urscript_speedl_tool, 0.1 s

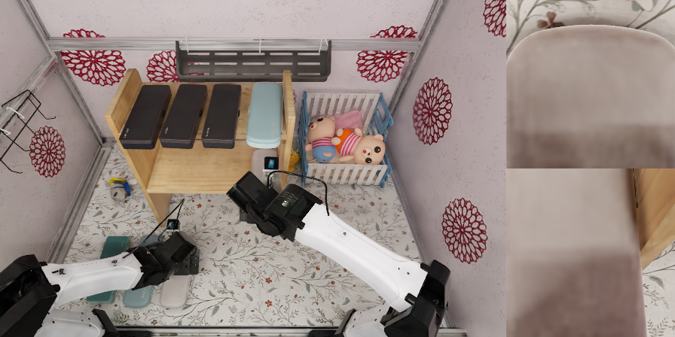R 38 621 398, 4 75 66, 100 -1 -5, 91. L -227 854 357, -1 85 52, 100 1 0, 91. Camera 883, 0 77 64, 100 0 0

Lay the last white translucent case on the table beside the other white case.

speedl(in_tool([0.021, -0.005, 0.062, 0.04, -0.01, 0.01]), a=5) # right
rq_move(0) # right
speedl(in_tool([0.027, 0.008, -0.070, 0.00, 0.00, 0.00]), a=5) # left
rq_move(1) # left
